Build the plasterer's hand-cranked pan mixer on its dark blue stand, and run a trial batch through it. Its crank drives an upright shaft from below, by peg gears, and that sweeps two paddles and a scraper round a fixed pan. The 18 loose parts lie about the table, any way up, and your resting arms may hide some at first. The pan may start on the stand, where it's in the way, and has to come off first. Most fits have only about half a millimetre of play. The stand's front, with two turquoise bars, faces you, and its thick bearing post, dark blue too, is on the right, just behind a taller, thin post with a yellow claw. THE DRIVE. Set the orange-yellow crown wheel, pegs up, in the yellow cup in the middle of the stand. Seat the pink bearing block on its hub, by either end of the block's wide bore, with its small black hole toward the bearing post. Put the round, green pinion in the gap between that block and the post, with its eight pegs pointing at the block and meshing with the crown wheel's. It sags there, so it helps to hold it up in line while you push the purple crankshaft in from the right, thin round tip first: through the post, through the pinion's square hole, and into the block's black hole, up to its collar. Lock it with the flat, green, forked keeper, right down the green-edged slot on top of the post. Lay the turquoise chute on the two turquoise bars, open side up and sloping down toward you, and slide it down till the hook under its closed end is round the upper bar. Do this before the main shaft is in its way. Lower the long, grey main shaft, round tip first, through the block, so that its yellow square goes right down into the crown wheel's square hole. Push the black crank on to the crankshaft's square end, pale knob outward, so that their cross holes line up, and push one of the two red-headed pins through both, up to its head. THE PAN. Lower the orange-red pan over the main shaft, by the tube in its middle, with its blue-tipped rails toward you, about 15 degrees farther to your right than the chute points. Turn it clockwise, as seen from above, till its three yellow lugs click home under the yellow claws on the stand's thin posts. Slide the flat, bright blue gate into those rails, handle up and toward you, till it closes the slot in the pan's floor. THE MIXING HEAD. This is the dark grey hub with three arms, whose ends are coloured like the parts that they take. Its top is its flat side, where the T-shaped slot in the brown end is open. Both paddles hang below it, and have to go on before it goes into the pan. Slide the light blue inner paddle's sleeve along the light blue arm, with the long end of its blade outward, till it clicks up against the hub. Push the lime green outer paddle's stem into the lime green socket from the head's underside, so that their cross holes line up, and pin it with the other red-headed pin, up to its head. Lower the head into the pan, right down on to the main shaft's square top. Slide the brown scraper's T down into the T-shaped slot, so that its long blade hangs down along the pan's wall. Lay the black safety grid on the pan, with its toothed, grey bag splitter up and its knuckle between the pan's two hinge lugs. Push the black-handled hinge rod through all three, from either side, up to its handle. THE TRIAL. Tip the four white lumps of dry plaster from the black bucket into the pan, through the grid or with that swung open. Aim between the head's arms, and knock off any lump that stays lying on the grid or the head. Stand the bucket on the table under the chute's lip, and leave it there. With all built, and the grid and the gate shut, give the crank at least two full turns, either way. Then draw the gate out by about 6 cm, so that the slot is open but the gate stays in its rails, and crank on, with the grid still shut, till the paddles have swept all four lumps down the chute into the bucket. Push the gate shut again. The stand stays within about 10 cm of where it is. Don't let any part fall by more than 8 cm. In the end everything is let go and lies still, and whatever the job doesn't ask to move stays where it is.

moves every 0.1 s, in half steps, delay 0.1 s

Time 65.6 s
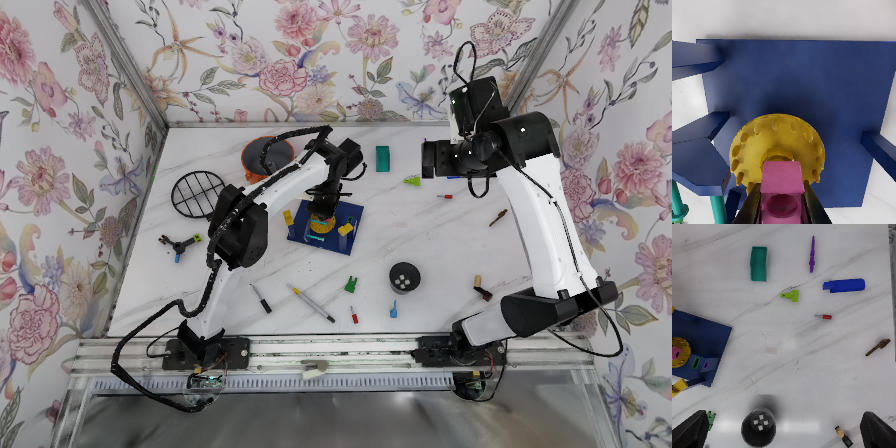C560 R561646370500585552600499501094 L494710379492600505529498596024

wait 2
L502498498501500504490
L501496496501502508490
L501494494501502510490
L498492498504500514490
L498490498504500514490
L498490498506500513490
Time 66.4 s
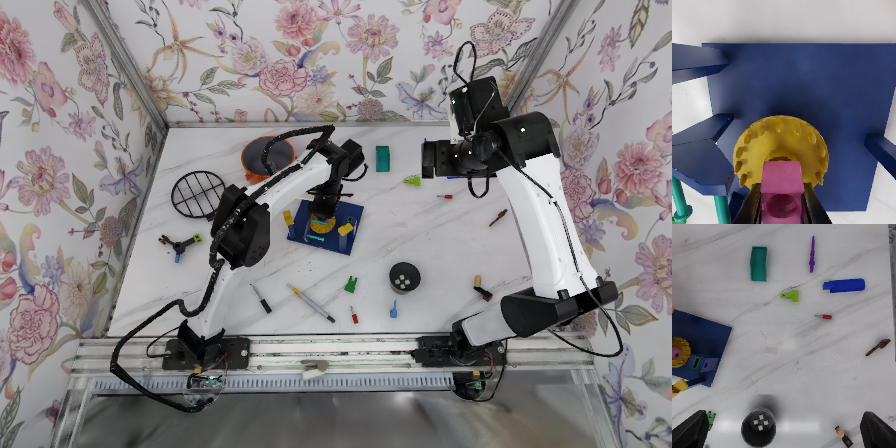C560 R561646370500585552600499501094 L494710379488599504530500595024

L496492499503498510490
L496492499505498507490
L498492500505498505490
L498494502505498505490
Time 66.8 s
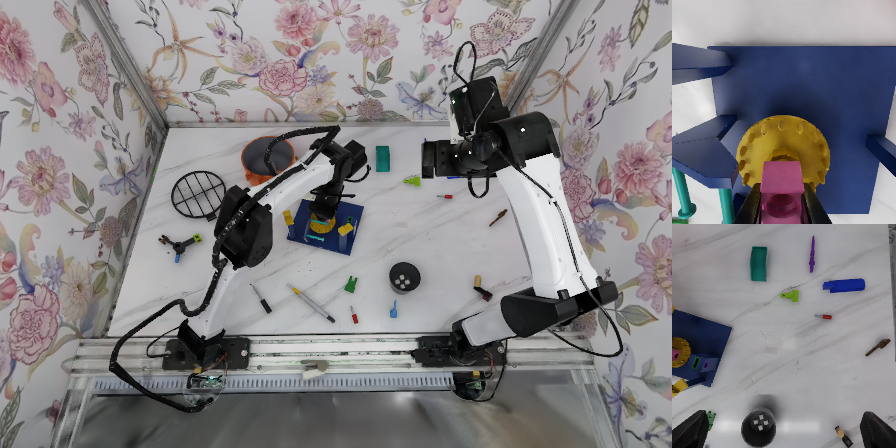C560 R561646370500585552600499501094 L493710379485599504530500595024

L500494502
L500496502
hold
hold
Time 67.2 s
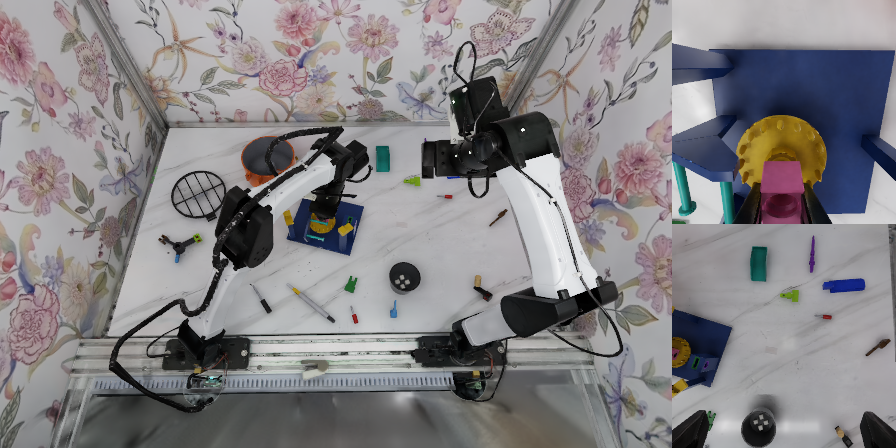C560 R561646370500585552600499501094 L493709379484598506529499596024

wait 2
L502508500
L502512500
L502516500
L502520500
L502520500
L502516500
